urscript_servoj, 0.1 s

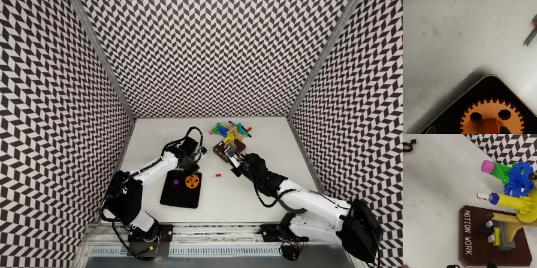R joints 43 66 36 4 12 -19, 295 -77 184, 79 44 -43, 60 -71 37, 21. L joints -32 88 62 -44 3 17, 284 115 93, 24 -23 -94, -76 -64 -3, 46. Camera -120 56 881, 63 1 -78, 0 -100 -2
servoj([0.7443, 1.1477, 0.6314, 0.0779, 0.2050, -0.3366]) # right
rq_move(196) # right
servoj([-0.5587, 1.5446, 1.0846, -0.7649, 0.0577, 0.3046]) # left
rq_move(126) # left

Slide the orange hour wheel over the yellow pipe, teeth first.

servoj([-0.5731, 1.5153, 1.1240, -0.9505, 0.0596, 0.2139]) # left
rq_move(124) # left
